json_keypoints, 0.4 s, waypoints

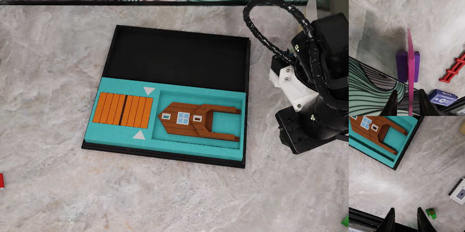R 253 -199 191, 23 9 -97, 39 -92 1, 30. L 338 467 111, -5 7 -100, -79 -61 -1, 27. Camera -24 -11 731, 50 1 -87, 1 -100 -1
{"right": {"points": [225.1, -209.6, 307.2, 243.5, -176.0, 190.8, 262.7, -221.7, 191.2]}, "left": {"points": [344.1, 458.0, 230.1, 319.4, 452.4, 110.4, 356.9, 481.4, 110.7]}}

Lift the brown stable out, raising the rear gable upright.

{"right": {"points": [225.0, -209.6, 307.2, 243.2, -175.1, 191.0, 262.7, -221.4, 191.1]}, "left": {"points": [344.5, 454.2, 266.0, 319.4, 448.3, 146.4, 356.9, 477.5, 146.6]}}
